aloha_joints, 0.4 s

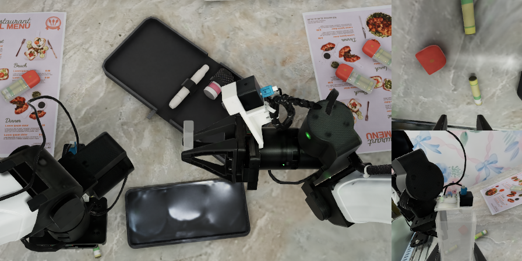R joints 30 99 28 70 -60 25, 235 -2 177, 0 100 -1, 90 -1 -44, 25. L joints -45 79 46 -61 -2 -47, 136 172 66, -5 6 -100, 3 -100 -6, 28. Camera 3 -4 850, 36 0 -93, 0 -100 0
[-0.782, 1.371, 0.810, -1.073, -0.029, -0.826, 0.30, 0.529, 1.723, 0.486, 1.219, -1.048, 0.439, 0.27]

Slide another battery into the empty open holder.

[-0.795, 1.352, 0.785, -0.996, -0.010, -1.102, 0.30, 0.529, 1.723, 0.486, 1.219, -1.048, 0.439, 0.00]
